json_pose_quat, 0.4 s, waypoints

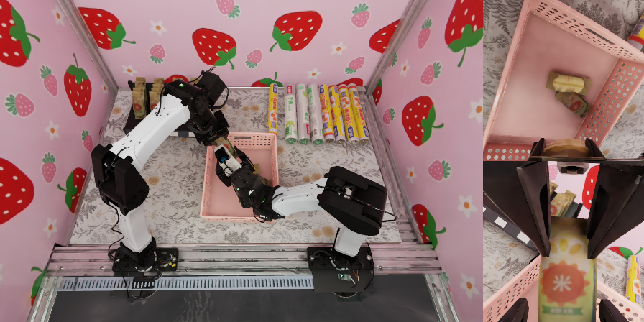R 291 45 168, 92 37 -15, 40 -86 34, 60. L 328 71 200, 14 -27 -95, 37 -88 30, 32. Camera -167 -3 889, 51 1 -86, -1 -100 -1
{"right": {"position": [0.291, 0.045, 0.168], "rotation": [0.011, -0.709, -0.269, -0.652], "gripper": 0.060}, "left": {"position": [0.328, 0.071, 0.200], "rotation": [0.148, 0.968, 0.197, 0.043], "gripper": 0.032}}

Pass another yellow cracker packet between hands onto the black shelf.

{"right": {"position": [0.263, 0.025, 0.154], "rotation": [0.017, -0.719, -0.311, -0.622]}, "left": {"position": [0.351, 0.084, 0.206], "rotation": [0.139, 0.971, 0.186, 0.056], "gripper": 0.030}}
